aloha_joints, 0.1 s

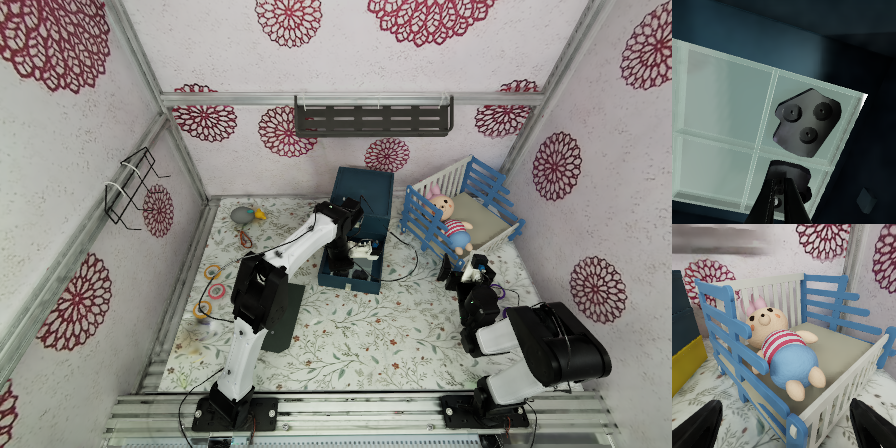R joints 6 90 9 78 15 2, 357 -311 143, 99 -15 -4, -15 -99 -1, 94. L joints -34 125 114 -74 8 51, 356 33 106, 1 -16 -99, -100 -7 1, 6. Camera -116 62 882, 64 -1 -77, -1 -100 0
[-0.598, 2.189, 1.992, -1.283, 0.132, 0.895, 0.06, 0.100, 1.574, 0.164, 1.359, 0.263, 0.035, 1.00]

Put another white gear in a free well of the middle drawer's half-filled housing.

[-0.598, 2.189, 1.992, -1.283, 0.134, 0.895, 0.20, 0.100, 1.574, 0.164, 1.359, 0.263, 0.035, 1.00]
